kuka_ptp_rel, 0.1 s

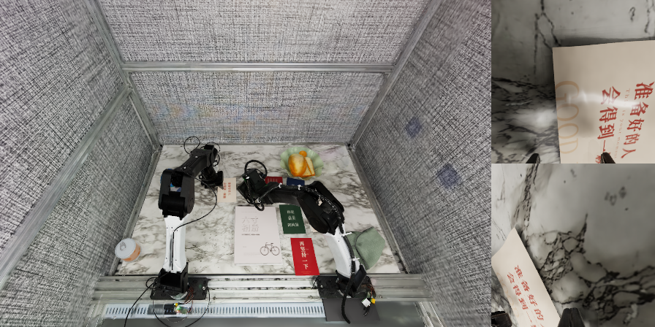R joints 42 130 86 -3 -1 80, 419 80 15, 49 46 -74, -42 -62 -66, 0. L joints -9 131 103 -61 12 -11, 430 198 25, -1 -22 -98, 3 -98 21, 40. Camera -128 68 889, 64 -1 -77, -1 -100 0

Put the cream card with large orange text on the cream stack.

R: PTP_REL {A1 0.02, A2 0.13, A3 -0.68, A4 1.44, A5 -0.03, A6 0.01}
L: PTP_REL {A1 0.02, A2 0.04, A3 -0.18, A4 0.24, A5 0.00, A6 0.01}
L: GRIP(40.0)
